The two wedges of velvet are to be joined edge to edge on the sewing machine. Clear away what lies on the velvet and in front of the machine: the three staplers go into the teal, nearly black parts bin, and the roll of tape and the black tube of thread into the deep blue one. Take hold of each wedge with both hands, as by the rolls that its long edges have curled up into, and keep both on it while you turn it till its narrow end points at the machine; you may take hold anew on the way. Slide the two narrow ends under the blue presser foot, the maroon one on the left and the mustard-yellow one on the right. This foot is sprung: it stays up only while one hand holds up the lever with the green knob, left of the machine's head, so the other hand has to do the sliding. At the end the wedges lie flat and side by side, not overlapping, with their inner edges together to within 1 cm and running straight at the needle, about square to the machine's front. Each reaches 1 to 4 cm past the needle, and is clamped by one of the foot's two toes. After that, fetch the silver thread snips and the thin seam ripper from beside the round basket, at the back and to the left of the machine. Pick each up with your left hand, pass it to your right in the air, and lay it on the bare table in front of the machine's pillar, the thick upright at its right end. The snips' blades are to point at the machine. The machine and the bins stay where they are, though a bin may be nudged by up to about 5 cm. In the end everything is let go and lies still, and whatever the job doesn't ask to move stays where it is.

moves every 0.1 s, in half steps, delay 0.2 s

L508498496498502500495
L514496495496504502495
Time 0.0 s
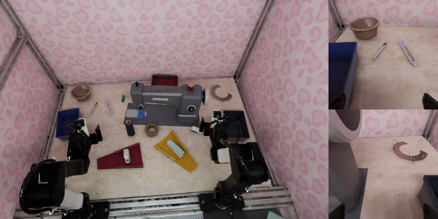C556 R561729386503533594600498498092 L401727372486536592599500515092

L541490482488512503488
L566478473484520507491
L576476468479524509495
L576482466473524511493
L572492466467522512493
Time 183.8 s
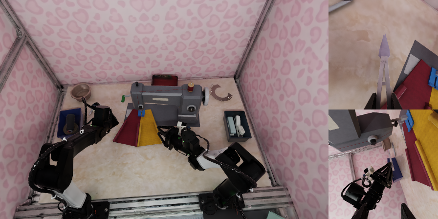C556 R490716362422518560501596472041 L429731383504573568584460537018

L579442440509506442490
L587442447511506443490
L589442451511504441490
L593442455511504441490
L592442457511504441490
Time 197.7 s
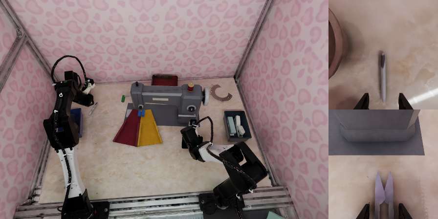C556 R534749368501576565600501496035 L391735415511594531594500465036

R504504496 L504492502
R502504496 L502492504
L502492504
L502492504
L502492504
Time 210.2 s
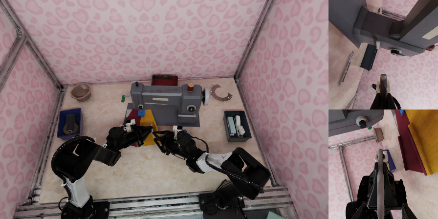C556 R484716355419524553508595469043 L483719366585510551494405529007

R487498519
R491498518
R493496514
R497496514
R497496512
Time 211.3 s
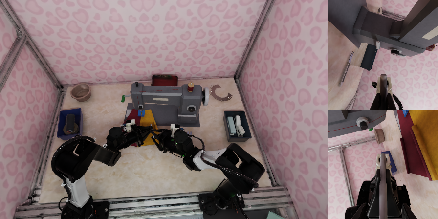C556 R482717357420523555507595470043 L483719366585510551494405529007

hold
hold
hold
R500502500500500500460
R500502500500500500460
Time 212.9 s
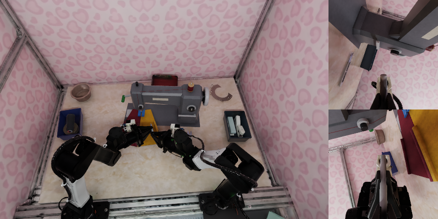C556 R482717358420523555507595470007 L483719366585510552493405529014

hold
L500494500
L500494500
L500494500
L494494498502500498523
L490494493502500498523
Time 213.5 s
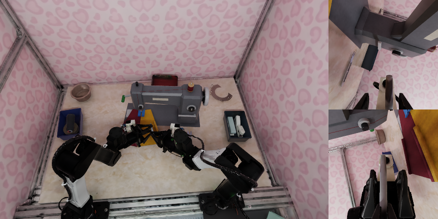C556 R482716358420523555507595470007 L483720366585511552494405530036

R504500496500500494493 L465492478502500500537
R508500494503500490493 L442486463502500500526
R508498494505500490493 L450478469504502498514
R512500493507500482493 L448466467508504496509
R517504489507498472493 L448472459508506496508
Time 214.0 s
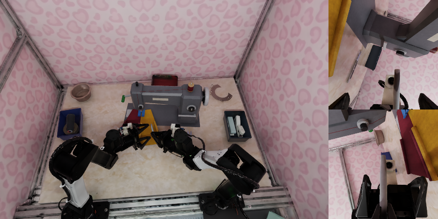C556 R483716357420525555508595470007 L476721363584513553494406532083

R521504487508498466493 L437478451506506498505
R527506485510498458493 L442474455508506498500
R533518486511500451493 L454472459508508498500
R543534484511500445493 L472480466506508498500
R551544485511500441493 L483490473502508498500
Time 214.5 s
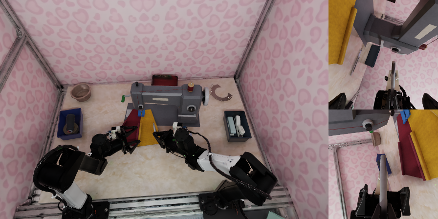C556 R486713355425534557524594476007 L465718357583511554493405530092

R557552487511500439493 L495494482502508500500
R559554489511500437493 L497494486502506500500
R559552491511498437493 L499492490
R560548493513498439493 L498492492
R562546497513498439493 L498494492
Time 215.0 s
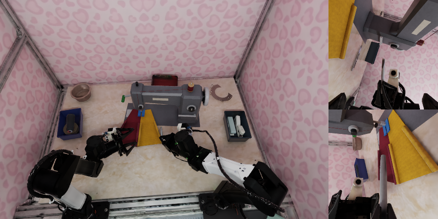C556 R496720352439552560553583481007 L463717354585511552494405530092

R562546499513498439493 L498494492
R562546505513498439493 L498494494
R559544511515498441493 L498496496
R559540517515498441493
R559544521515500439493
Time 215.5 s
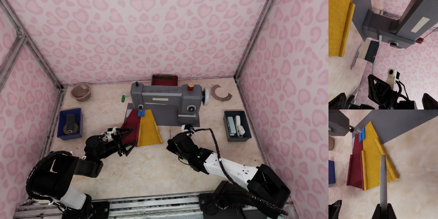C556 R506727352458565563578562488007 L463716353585510551494405529092

R561548525513500439493
R561548527513500439493
R559546529513500441493
R557548529513500441493
R550552533513502447493
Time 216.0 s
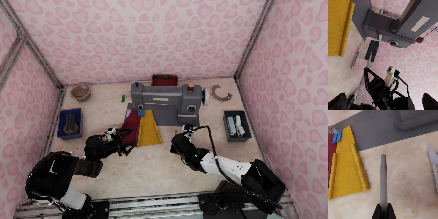C556 R514734355479570568594534494007 L463716353585510551494405529092

R544552532512502455493
R536548530512502465493
R533540526510502470493
R527528519509502478493
R523524515507504484493
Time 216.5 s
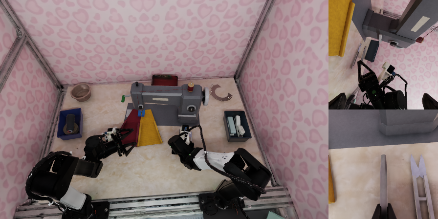C556 R520743360496570572600509497007 L463716353585510551494405529092

R521526511505504486493
R522530509503504488493
R524534507501504488493
R524530505501504488493
R522530505501504490493
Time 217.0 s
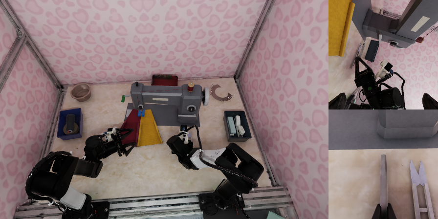C556 R520745362499567574600505498007 L462716353585510551494405529092

R522528503501504490493
R522526501498504492493
R522522499498504492493
R522518499498504492493
R522518497498504492493
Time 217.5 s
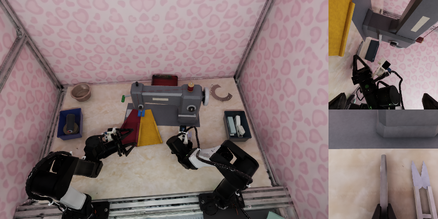C556 R520747364500566575600503498007 L462716353585510551494405529092

R524520497496504492519
R524520495496504492519
R520518495496504492516
R512510497498502494500
R506504500
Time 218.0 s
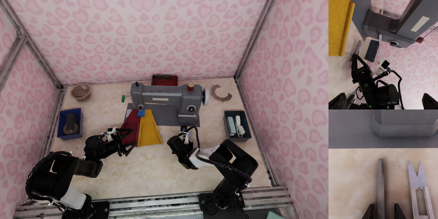C556 R522749363502567574600501496025 L462716353585510551494405529092

hold
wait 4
R500496498
R498490498
R499452490500500500540
R499414482500500502540
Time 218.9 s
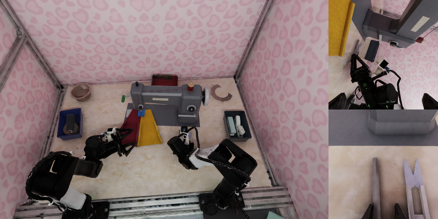C556 R523749363504567574600499496025 L462716353585510551494405529092

R495372480502500504540
R491354479502500504527
R497396478496500498518
R507444476492502494505
R511488477488502491500
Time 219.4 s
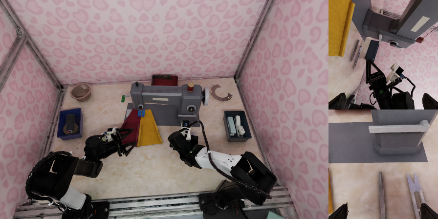C556 R521727363501563577600504496091 L462716353585510551494405529092

R507498480492500494500
R499488490
R492482496
R490480497
R490480497
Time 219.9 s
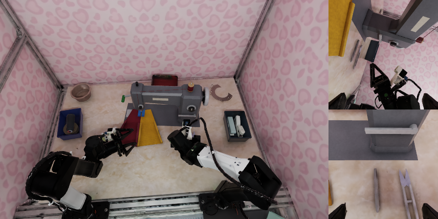C556 R524728360505567574600497495091 L462716353585510551494405529092

R490480499
R492482502
R496490502
hold
hold
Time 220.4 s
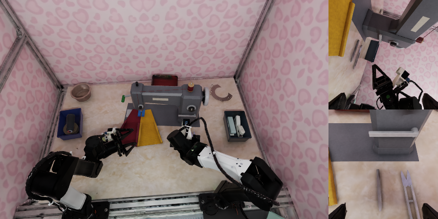C556 R523726360504566575600500495091 L462716353585510551494405529092

hold
hold
hold
hold
hold
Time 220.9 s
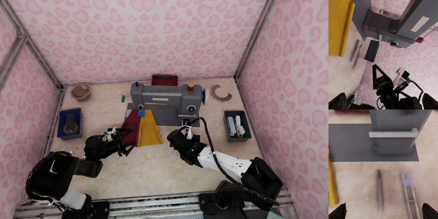C556 R523726360504567575600500495091 L462716353585510551494405529092

hold
hold
hold
hold
hold
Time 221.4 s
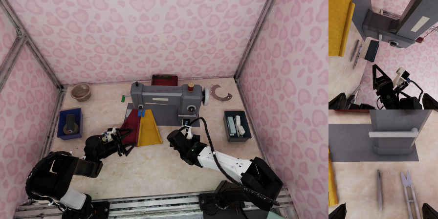C556 R523726360504567575600500495091 L462716353585510551494405529092

hold
